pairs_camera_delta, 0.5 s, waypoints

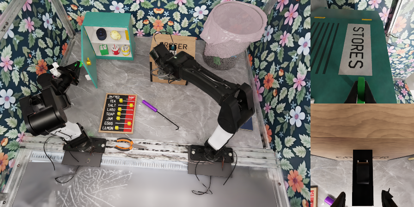R 70 -143 850, 7 -10 99, 99 10 -6, 48. L -373 -190 865, 41 -81 43, -1 -47 -88, 8. Camera 878, 0 -46 -89

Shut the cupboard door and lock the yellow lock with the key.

R: position x=+53 y=+68 z=-50 rotation rx=-8.9 ry=+1.5 rz=+32.0 grip=+1 | L: position x=+118 y=-32 z=+14 rotation rx=+0.3 ry=+4.5 rz=+10.1 grip=-4
